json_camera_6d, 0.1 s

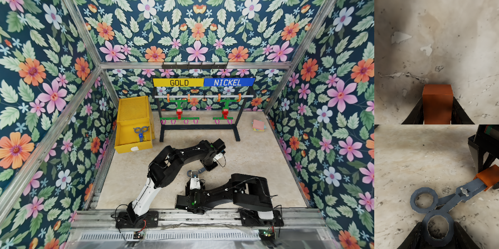R 40 318 862, -2 -32 95, 100 -3 1, 40. L 128 252 921, 13 56 82, 52 66 -54, 29. Camera 886, 0 -63 -77
{"right": {"position": [0.040, 0.318, 0.862], "rotation": [-0.024, -0.948, -0.317, 1.000, -0.028, 0.008], "gripper": 0.040}, "left": {"position": [0.128, 0.252, 0.921], "rotation": [0.841, -0.499, 0.209, 0.525, 0.660, -0.538], "gripper": 0.029}}

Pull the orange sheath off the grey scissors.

{"right": {"position": [0.040, 0.318, 0.862], "rotation": [-0.019, -0.949, -0.313, 1.000, -0.022, 0.005], "gripper": 0.053}, "left": {"position": [0.129, 0.254, 0.920], "rotation": [0.846, -0.493, 0.204, 0.517, 0.663, -0.542], "gripper": 0.045}}
